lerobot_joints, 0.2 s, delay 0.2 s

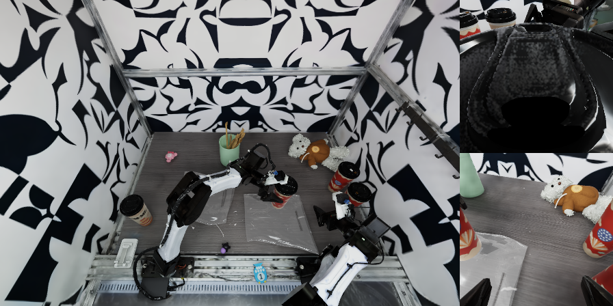R joints -52 24 20 -45 -56 -45, 199 -328 148, 88 21 -42, 25 -97 4, 87. L joints -45 120 86 -8 58 39, 255 -157 149, -32 -87 -38, -94 35 0, 75. Camera -127 59 895, 62 0 -78, 0 -100 0
{"right_j1.pos": -52.0, "right_j2.pos": 24.2, "right_j3.pos": 20.0, "right_j4.pos": -44.9, "right_j5.pos": -55.9, "right_j6.pos": -45.5, "right_grip.pos": 99, "left_j1.pos": -45.0, "left_j2.pos": 120.0, "left_j3.pos": 86.1, "left_j4.pos": -8.4, "left_j5.pos": 57.7, "left_j6.pos": 38.7, "left_grip.pos": 84}

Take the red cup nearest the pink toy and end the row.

{"right_j1.pos": -46.3, "right_j2.pos": 45.0, "right_j3.pos": 28.4, "right_j4.pos": -55.5, "right_j5.pos": -69.7, "right_j6.pos": -72.9, "right_grip.pos": 100, "left_j1.pos": -45.0, "left_j2.pos": 120.0, "left_j3.pos": 86.1, "left_j4.pos": -8.4, "left_j5.pos": 57.7, "left_j6.pos": 38.7, "left_grip.pos": 83}
